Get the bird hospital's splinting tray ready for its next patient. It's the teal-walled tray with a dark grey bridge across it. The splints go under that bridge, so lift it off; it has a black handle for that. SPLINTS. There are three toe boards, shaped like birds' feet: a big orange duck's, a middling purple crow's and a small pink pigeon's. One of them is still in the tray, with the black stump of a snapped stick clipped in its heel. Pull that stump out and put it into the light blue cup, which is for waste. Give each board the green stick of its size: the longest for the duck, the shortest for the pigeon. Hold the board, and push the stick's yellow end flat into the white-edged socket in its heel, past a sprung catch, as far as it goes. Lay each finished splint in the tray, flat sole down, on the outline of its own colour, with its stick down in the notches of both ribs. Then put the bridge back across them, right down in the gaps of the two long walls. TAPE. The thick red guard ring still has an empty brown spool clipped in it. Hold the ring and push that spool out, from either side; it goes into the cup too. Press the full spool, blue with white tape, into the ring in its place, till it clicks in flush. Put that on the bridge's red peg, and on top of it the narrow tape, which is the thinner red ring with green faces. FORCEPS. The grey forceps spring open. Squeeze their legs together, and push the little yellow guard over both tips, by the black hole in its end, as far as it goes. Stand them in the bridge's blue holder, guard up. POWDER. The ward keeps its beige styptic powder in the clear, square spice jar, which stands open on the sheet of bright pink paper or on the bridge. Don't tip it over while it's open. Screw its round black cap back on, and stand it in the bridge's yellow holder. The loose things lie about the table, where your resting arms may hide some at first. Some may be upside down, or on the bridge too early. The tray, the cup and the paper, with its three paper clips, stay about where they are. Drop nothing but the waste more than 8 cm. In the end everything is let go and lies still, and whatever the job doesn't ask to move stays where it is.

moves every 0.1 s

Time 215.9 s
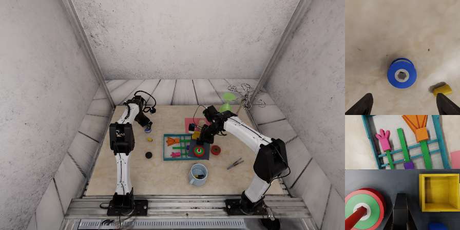C548 R545684364464593506523502597014 L456704407515598514570500429078

R464497512504489507490
R464498514504489507490
R459501517504487507490
R465499513503489507490
R471498511503491507490
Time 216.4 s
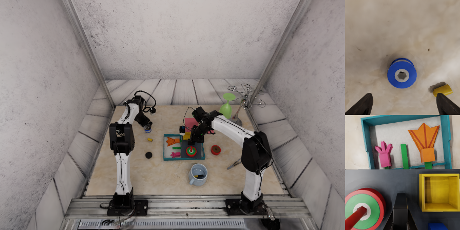C548 R532692368463593501509502600014 L456704407515598514570500429078

R476495510503492507490
R475493512503493507490
R476494511503493507490
R479493508502494507490
R482492506502495506490
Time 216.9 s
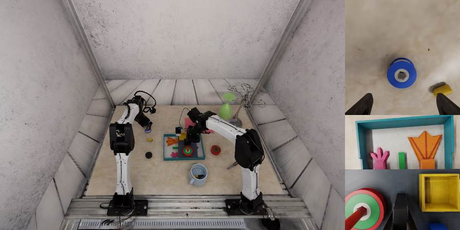C548 R527697371463593499502502600014 L456704407515598514570500429078

R484488505502496507490
R485488506502496507490
R485488506502496507490
R484490507502496506490
R484491506502496506490
